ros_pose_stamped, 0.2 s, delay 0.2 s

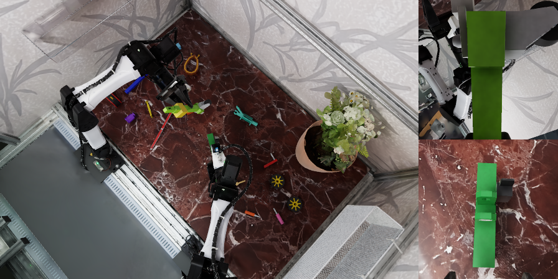R 308 -74 94, 31 51 -80, 87 -49 3, 48. L 334 108 316, -4 -96 -27, 85 -18 50, 18. Camera 179 -152 1166, 15 15 -98, 71 -70 0
right_pose: {position: {x: 0.3077, y: -0.0738, z: 0.0940}, orientation: {x: -0.818, y: -0.482, z: -0.277, w: 0.146}}
right_gripper: {position: 0.0478}
left_pose: {position: {x: 0.3338, y: 0.1075, z: 0.3163}, orientation: {x: 0.704, y: 0.375, z: -0.307, w: 0.519}}
left_gripper: {position: 0.0179}

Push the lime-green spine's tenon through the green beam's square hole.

right_pose: {position: {x: 0.3077, y: -0.0690, z: 0.0808}, orientation: {x: -0.839, y: -0.478, z: -0.223, w: 0.130}}
right_gripper: {position: 0.0482}
left_pose: {position: {x: 0.3339, y: 0.1074, z: 0.3162}, orientation: {x: 0.704, y: 0.375, z: -0.307, w: 0.519}}
left_gripper: {position: 0.0000}
